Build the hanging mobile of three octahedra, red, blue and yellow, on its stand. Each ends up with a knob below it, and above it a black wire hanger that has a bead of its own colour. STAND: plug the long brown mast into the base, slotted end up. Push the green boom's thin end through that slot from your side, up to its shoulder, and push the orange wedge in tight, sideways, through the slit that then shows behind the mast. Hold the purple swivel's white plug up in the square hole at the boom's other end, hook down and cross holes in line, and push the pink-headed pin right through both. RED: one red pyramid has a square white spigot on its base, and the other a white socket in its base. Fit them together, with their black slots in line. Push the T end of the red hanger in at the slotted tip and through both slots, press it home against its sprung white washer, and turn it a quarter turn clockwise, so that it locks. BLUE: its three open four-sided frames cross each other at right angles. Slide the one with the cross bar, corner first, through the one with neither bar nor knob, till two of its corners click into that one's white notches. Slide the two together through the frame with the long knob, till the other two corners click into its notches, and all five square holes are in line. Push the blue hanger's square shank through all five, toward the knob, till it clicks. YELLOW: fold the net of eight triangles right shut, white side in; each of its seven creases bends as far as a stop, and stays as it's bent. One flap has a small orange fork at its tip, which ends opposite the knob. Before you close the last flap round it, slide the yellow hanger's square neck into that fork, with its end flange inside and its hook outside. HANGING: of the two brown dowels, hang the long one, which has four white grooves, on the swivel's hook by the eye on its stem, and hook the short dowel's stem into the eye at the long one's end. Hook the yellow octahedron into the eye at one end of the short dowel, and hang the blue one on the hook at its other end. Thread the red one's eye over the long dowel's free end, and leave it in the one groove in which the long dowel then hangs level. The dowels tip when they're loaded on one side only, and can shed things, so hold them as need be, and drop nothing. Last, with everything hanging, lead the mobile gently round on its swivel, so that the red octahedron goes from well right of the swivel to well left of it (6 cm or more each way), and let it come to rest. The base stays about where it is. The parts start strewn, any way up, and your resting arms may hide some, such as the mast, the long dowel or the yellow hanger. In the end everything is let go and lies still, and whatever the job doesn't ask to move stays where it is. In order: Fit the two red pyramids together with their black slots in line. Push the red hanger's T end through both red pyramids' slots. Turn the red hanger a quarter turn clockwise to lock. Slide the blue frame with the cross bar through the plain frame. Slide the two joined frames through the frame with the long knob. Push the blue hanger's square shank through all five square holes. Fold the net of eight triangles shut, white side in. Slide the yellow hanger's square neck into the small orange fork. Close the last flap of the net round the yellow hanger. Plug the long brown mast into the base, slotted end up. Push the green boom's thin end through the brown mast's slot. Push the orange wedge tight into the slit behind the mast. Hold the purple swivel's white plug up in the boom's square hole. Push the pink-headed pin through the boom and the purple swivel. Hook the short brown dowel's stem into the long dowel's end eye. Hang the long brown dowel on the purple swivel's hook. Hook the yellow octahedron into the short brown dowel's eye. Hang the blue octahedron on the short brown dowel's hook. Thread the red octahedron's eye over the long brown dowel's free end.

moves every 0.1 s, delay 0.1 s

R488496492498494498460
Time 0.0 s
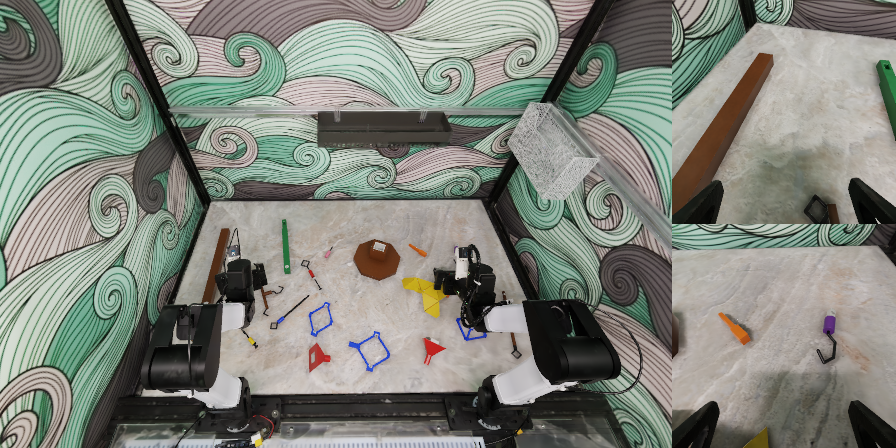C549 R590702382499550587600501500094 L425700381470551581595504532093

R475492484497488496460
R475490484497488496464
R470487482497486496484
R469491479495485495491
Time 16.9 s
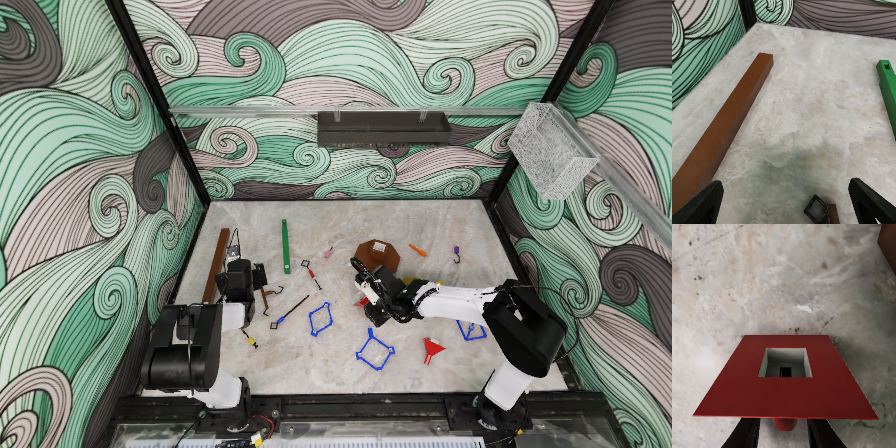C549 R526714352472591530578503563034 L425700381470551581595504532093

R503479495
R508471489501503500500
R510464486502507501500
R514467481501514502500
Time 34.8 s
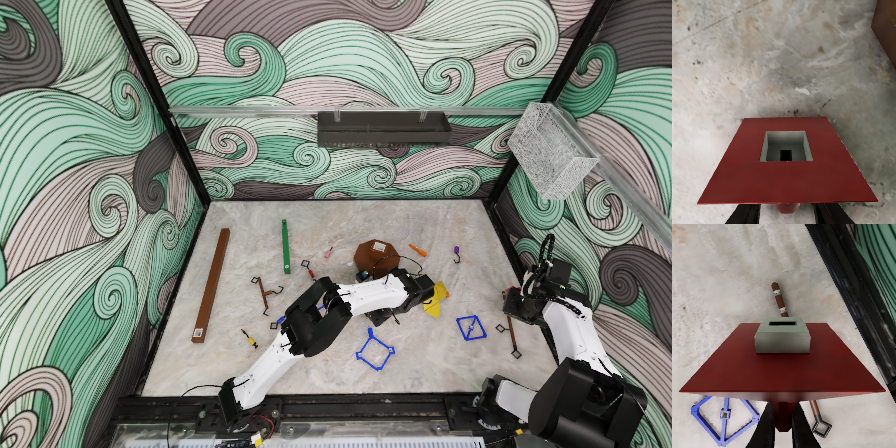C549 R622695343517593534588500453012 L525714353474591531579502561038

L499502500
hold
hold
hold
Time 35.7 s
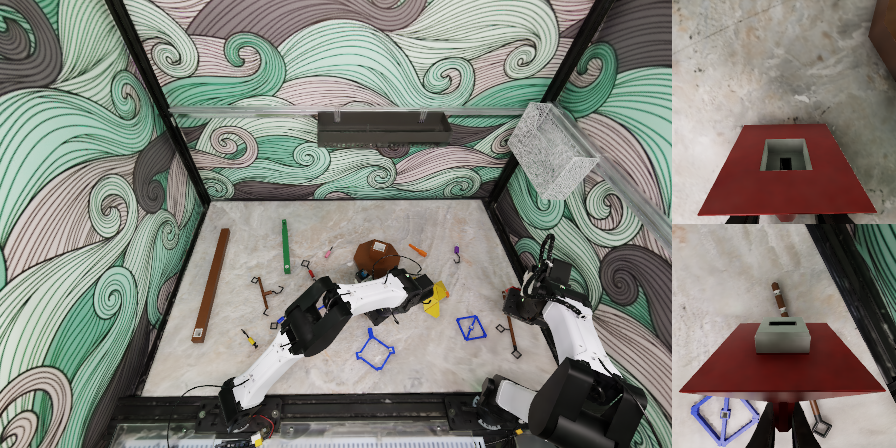C549 R622695343517593533588500453012 L525714354473590533580502561038

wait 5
L501502497
L503502494499500500500
L503502494
L503502494
L502502496
L502502496
L502502496
L502502496
L502502496
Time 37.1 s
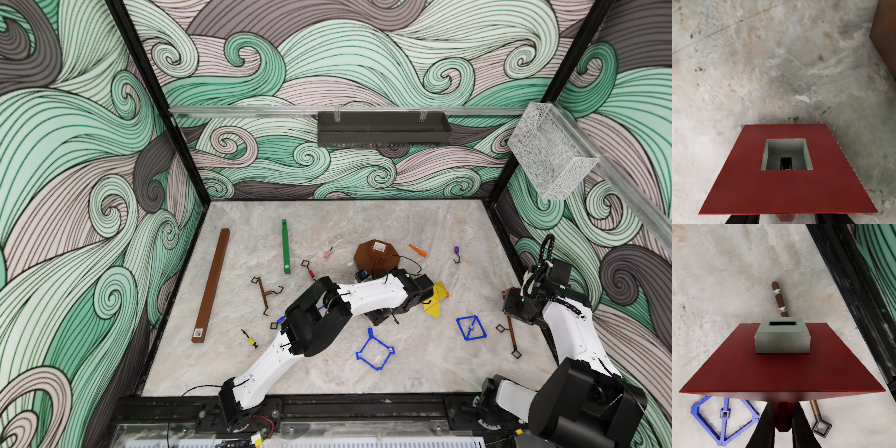C549 R622695343517593533588500453012 L525714354473590533579501561038

L501502496
L501502496
L501502497
L501502497
L501502497
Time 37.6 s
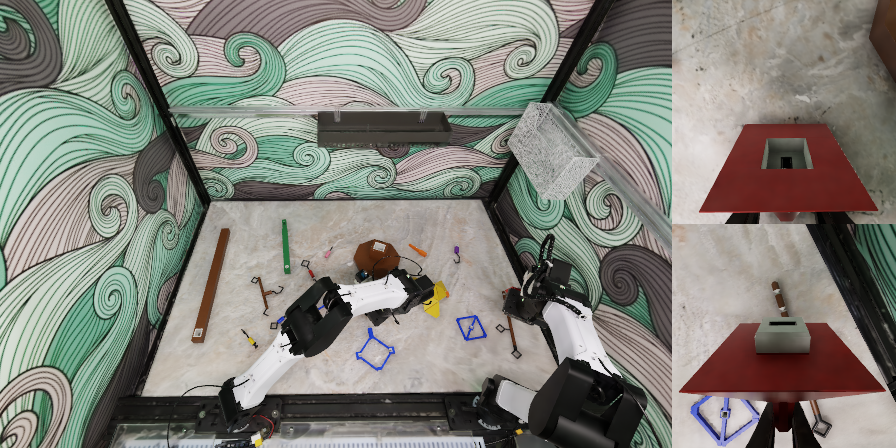C549 R622695343517593533588500453012 L525714354472590534579501561038

L501502497
L501502497
L501501497
L501501498
L501501498
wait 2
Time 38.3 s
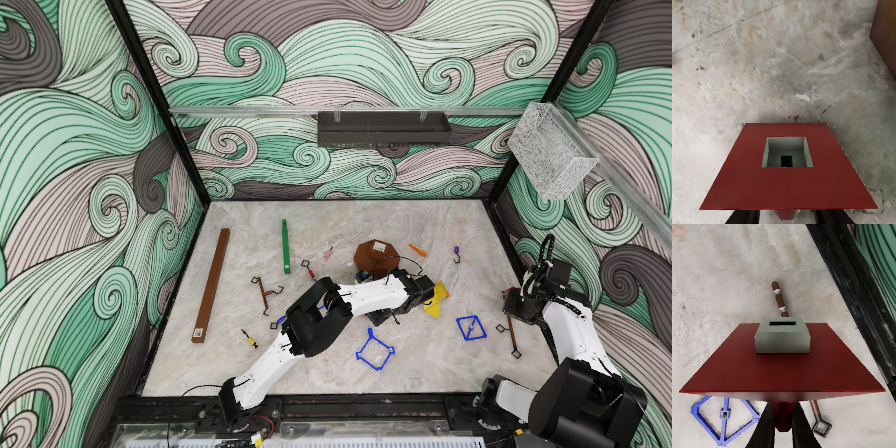C549 R622695343517593533588500453012 L525714354472590533579502561038

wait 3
L500501499499500500462
L500501499499500500462
L497500500499500501483
L496500501500500501485
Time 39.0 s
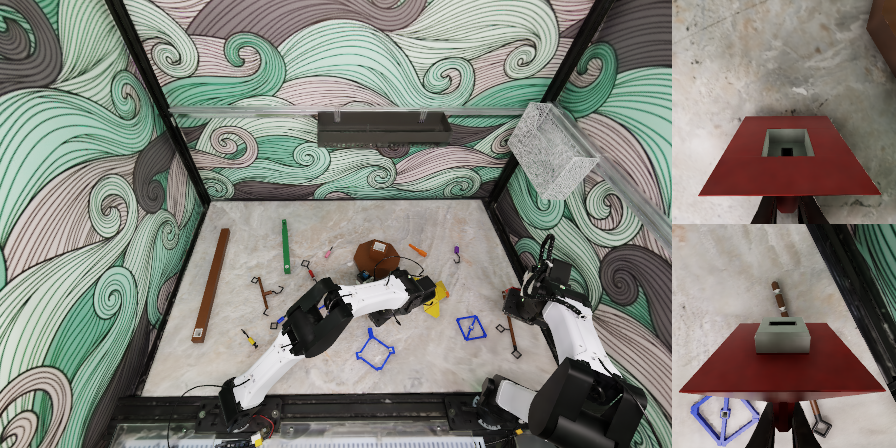C549 R622695343517593533588500453012 L526714353473590533580501561016

L496500501500499501485
L497500501500499501485
L497500501
L497500501
L497500501
L497500501
L497500501
L497500501
L497500500
L498500500
L498500500
L498500500
L498500499
L498500499
L498500499
L498500500
L499488500
R500501499 L500476500500500500490
R499500499 L501465500500503500490
R500500500 L504456504502506499490
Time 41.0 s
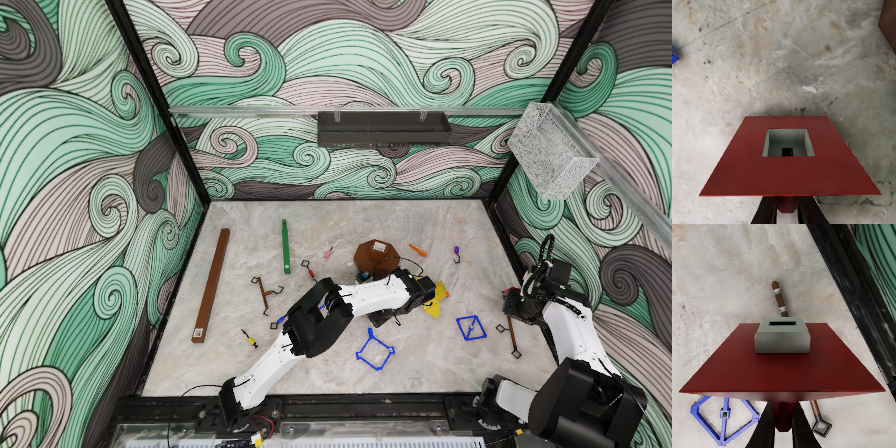C549 R622695342517593533588500453013 L524714351470591529579507561016

L509454509505514499490
L511454512506520499490
L510455513507525500490
L512451514508528499490
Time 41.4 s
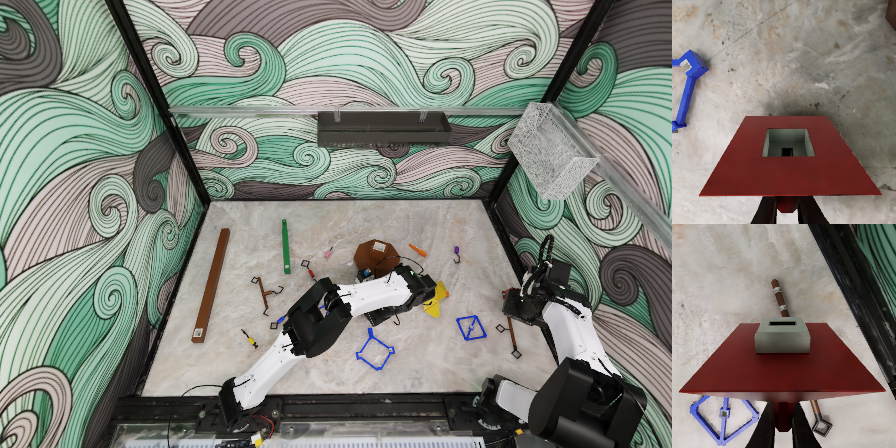C549 R622695342517593533588500453013 L522710349466591525584517552016

L512447515509529499490
L511446516510530500490
L510447517511530501490
L509448516511530502490
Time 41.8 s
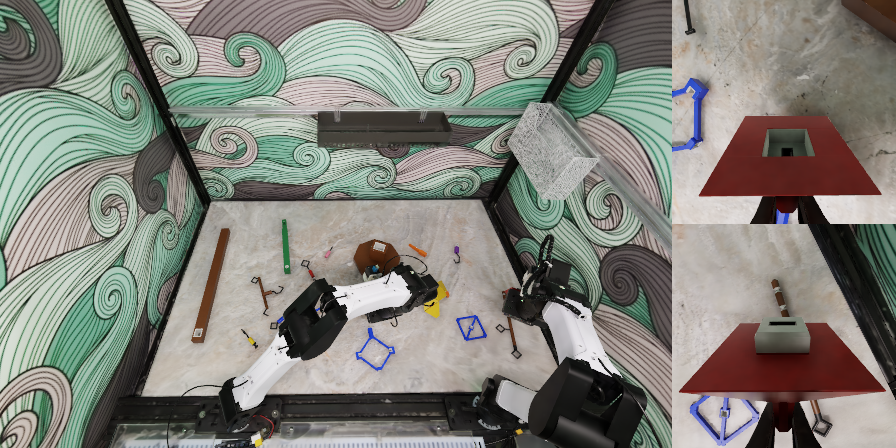C549 R622695342517593533588500453013 L522706348468590528593524528016

L509448516511530502490
L509447516512530502490
L509447516512529502490
L509447517512529502490
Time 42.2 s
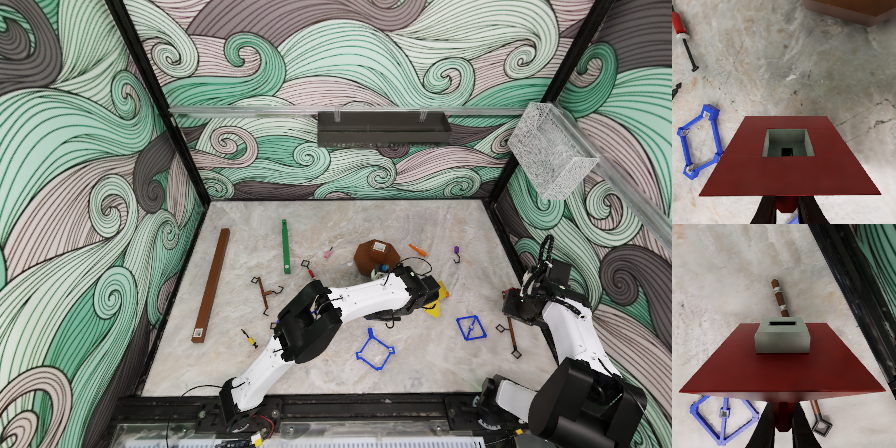C549 R622695342517593533588500453013 L521701347469589533594533501016

L510447517513529502490
L508447516513529502490
L509446516513529502490
L510446517513528502490
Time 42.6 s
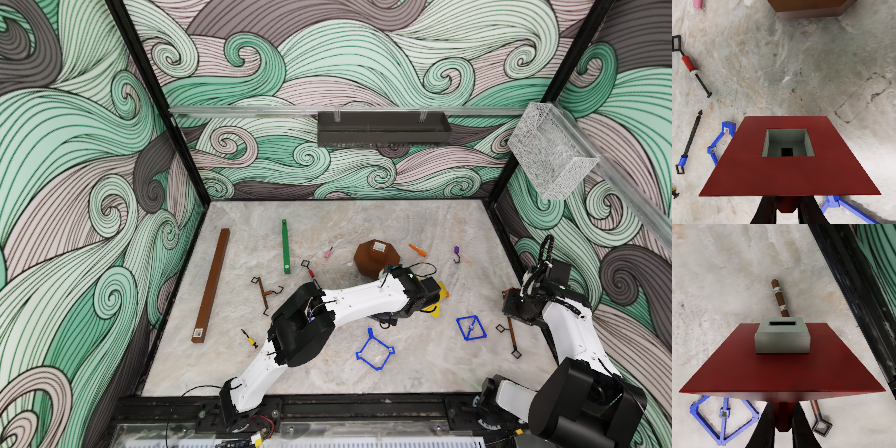C549 R622695342517593533588500453013 L520697347469587538587542475016

L511446517514528502490
L509447516514528502490
R491500499502495503490 L509447515514527503490
R482501498503489506490 L510445516514527502490
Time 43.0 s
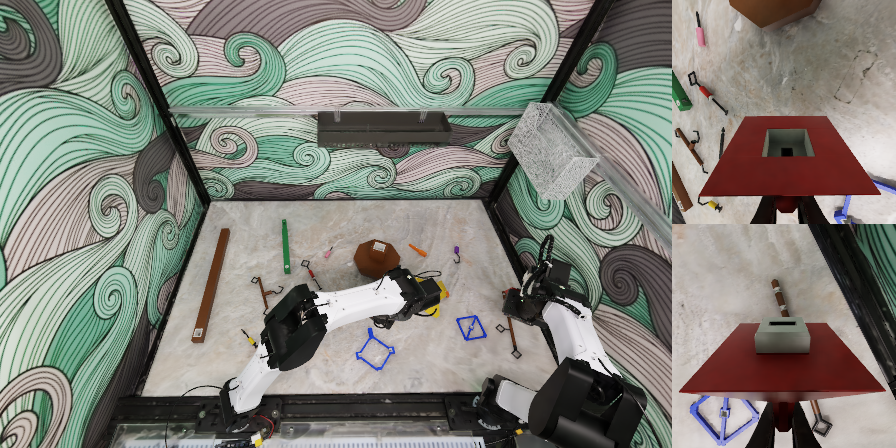C549 R622695342517593533589501453013 L519692346471585544572550452016

R472502496505483510490 L510445516514527502490
R466506493505479513490 L508446515514527503490
R461508491504477514490 L508446515514526503490
R460508490505476515490 L508446514514526503490
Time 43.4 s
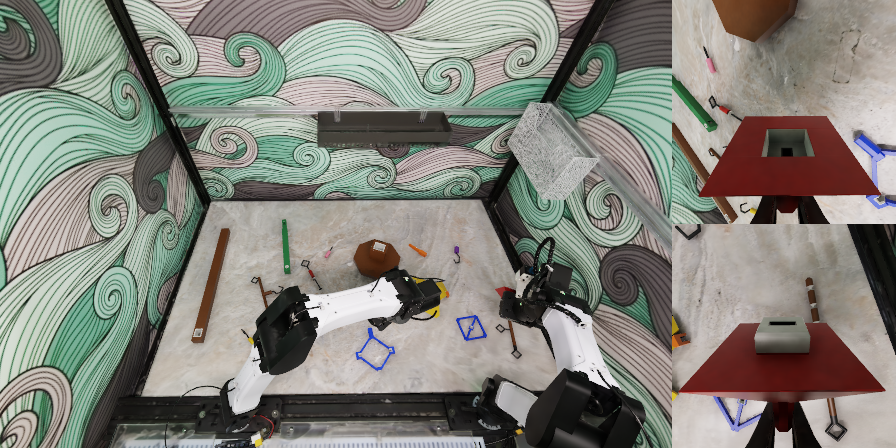C549 R615694343505591541594509468013 L518687346473583549551555434016

R458507491505475516490 L507446514515525504490
R458507490506475516490 L507446513515525504490
R457506491506474517490 L507445514515525504490
R456506490506474517490 L506446513515525504490
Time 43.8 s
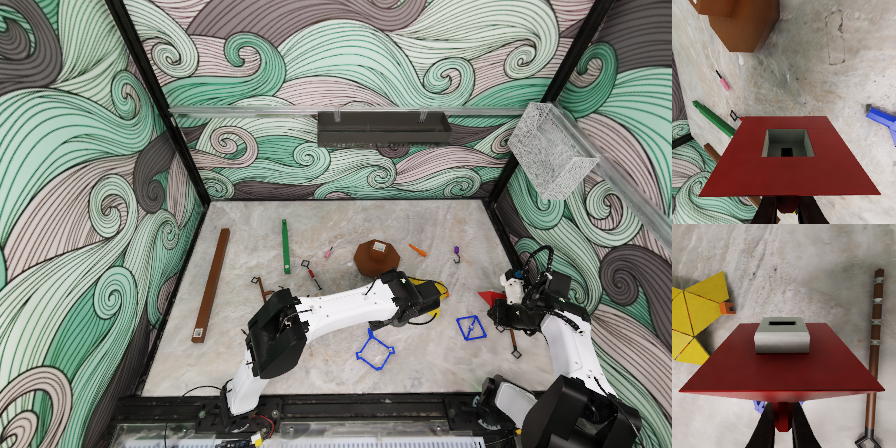C549 R605696341484588544597522491013 L517682345474580554526559423016

R456504490506474517490 L505446513515524504490
R455504489506474518490 L506445513515524504490
R454505488505474518490 L507445513515524504490
R453504488506474519490 L506446512515524505490
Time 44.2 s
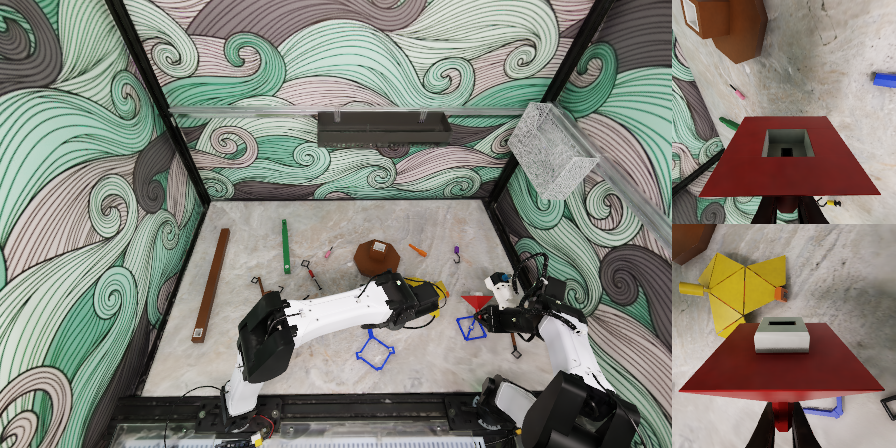C549 R595697340463582544593534516013 L515678344476578558497559420016

R452503488506474519490 L505446511516523505490
R453501488506474519490 L505446511516523505490
R454500487506475519490 L504446511516522505490
R455499487506475520490 L504446511516522505490
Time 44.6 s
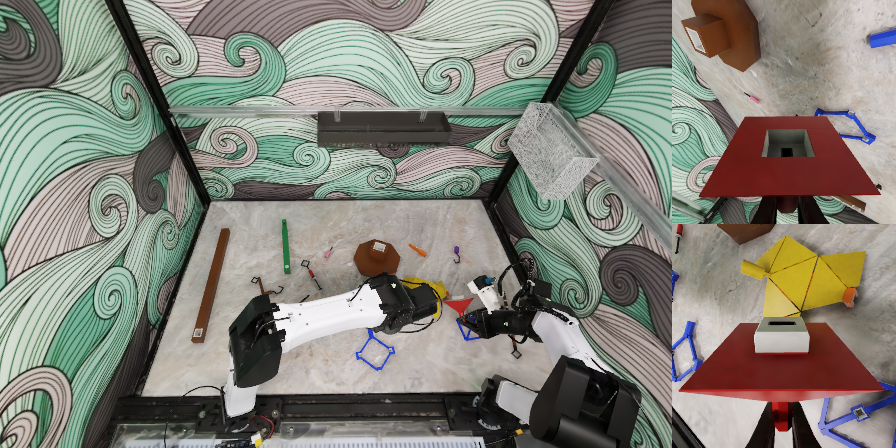C549 R584698338442573536581543540013 L513673343478575563469556423016

R455499486506476520490 L503446510516521505490
R456498487506476520490 L503447510516521505490
R457497487507477520490 L503447509516521505490
R459496488507478521490 L502447509516521506490
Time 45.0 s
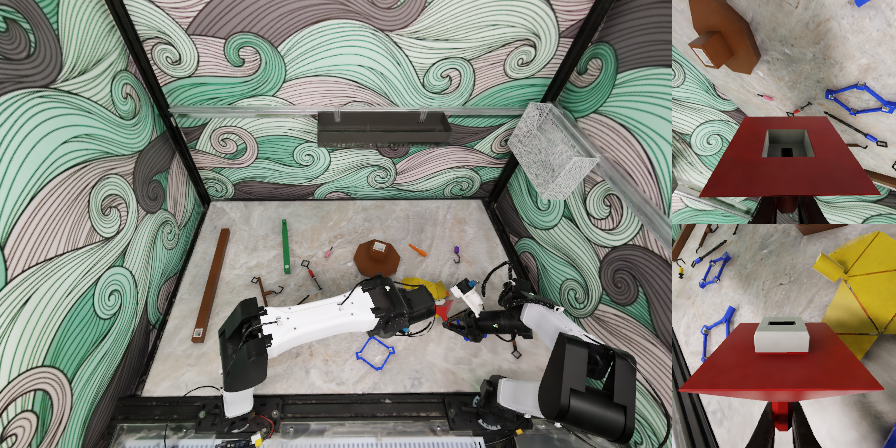C549 R572699336425563523561550561013 L511669343480571567444548433016

R457492487506479521490 L502446509516520506490
R454489486506480521490 L501447509516520506490
R453482487505485520490 L501449509516518505490
R453477489503490519490 L501450508516516503490
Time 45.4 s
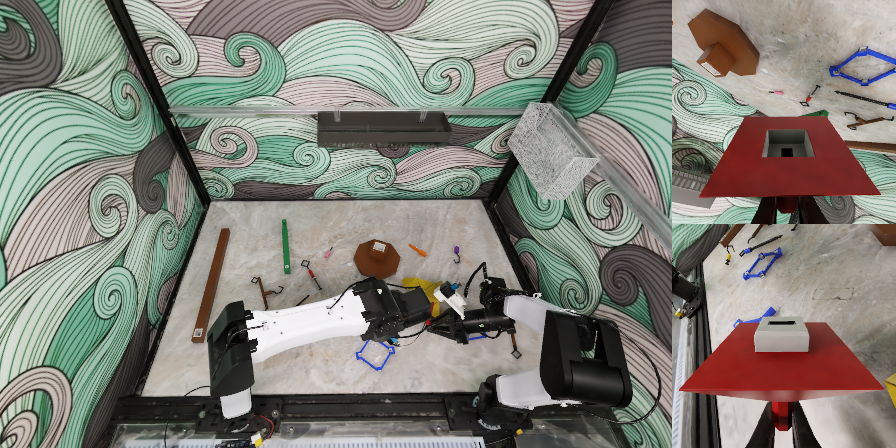C549 R559699333414550507537551578013 L509665342483568572423536447016

R455474489500494517490 L503451508516514501490
R456471492500496517490 L502452508516513501490
R457471494498497516490 L501452508516512501490
R461475495496497515490 L501452508516511500490
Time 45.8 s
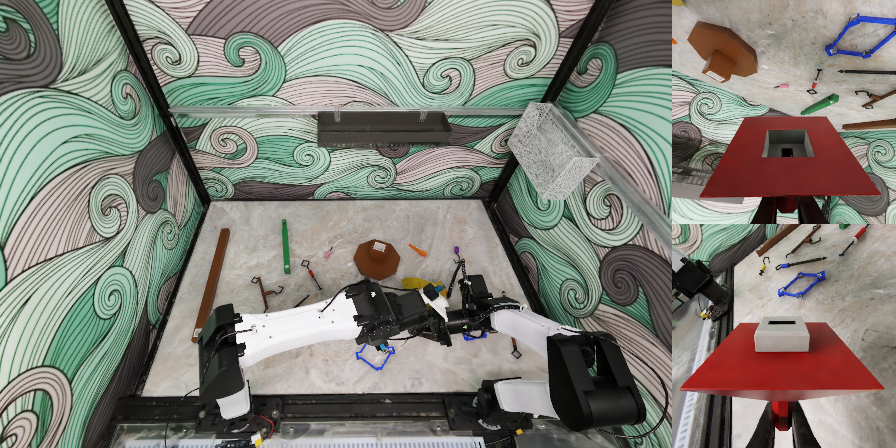C549 R545694330409540501522548585012 L508662341485565575411524461016

R461474497496497515490 L500452508516511500490
R460474497497496514490 L499453507515512501490
R461473497499496514490 L499453507515511500490
R461472498501496513490 L501457505515509498490
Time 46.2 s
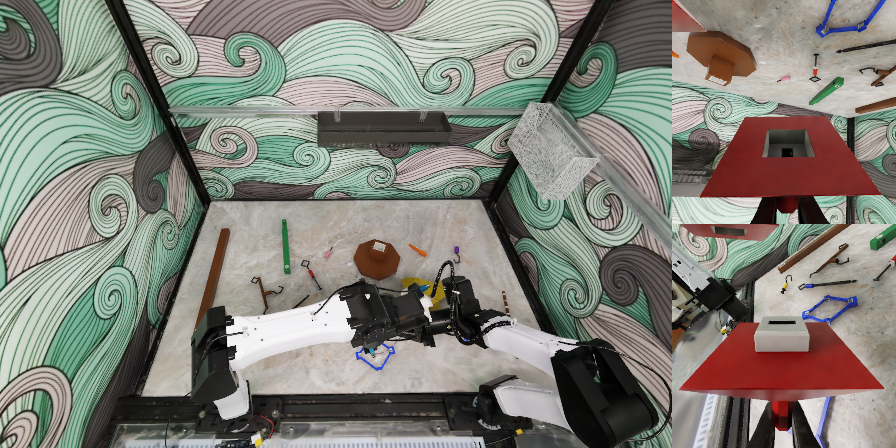C549 R533688327405530495511551585012 L506659341486562577404512473016

R465476501501498511490 L503462504515507495490
R469479502501498509490 L504466504515505493490
R475482503501500508490 L504466504514504491490
R480484504502500507490 L505464506514502489490
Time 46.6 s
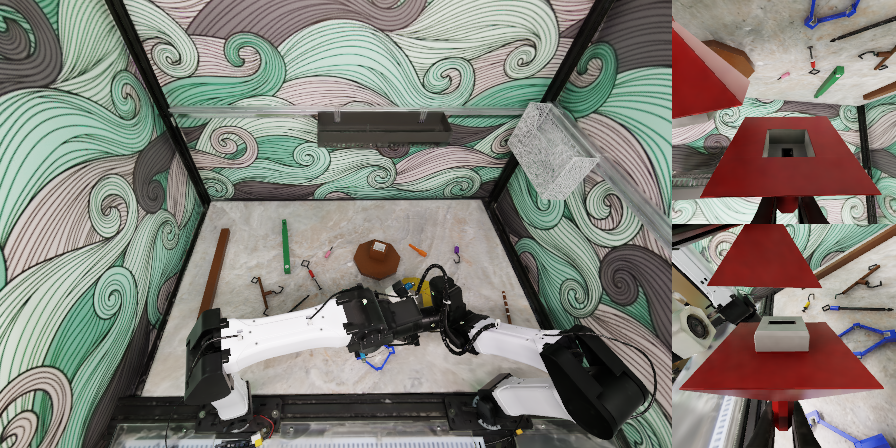C549 R521683325403521489501551586012 L506659340487560579402502482016

R483484504502500507490 L505464505514501487490
R485486505503500506490 L505466506514500486490
R487486505503500505490 L506467505514500485490
R488485505504500505490 L507468505513500485490
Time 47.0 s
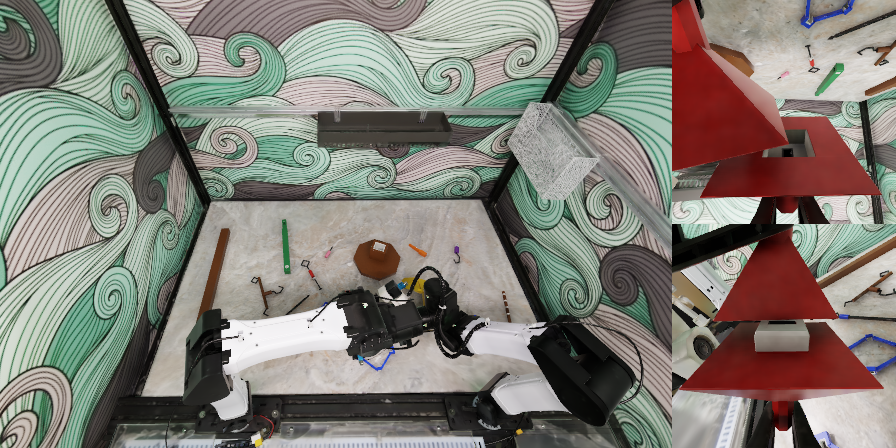C549 R517681325402518487498553585012 L505660339487559580401499484016

R488484506505500506490 L508469504513500484490
R487483506506500506490 L509471503512500483490
R487482506506500506490 L510473503511500483490
R489481507506501506490 L512473503510499482490
